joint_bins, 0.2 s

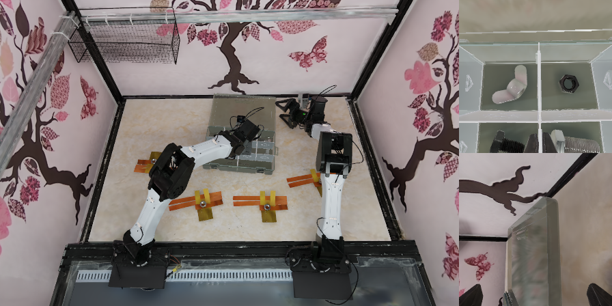R joints -3 151 108 14 -52 55, 633 -209 65, 59 76 -28, 0 -35 -94, 85. L joints -43 131 101 -30 -22 -32, 445 -27 58, 59 -4 -81, -8 -100 -1, 2. Camera -180 -25 995, 53 3 -85, 3 -100 -2

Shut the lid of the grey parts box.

130 132 135 126 130 130 248 128 128 128 128 128 128 0
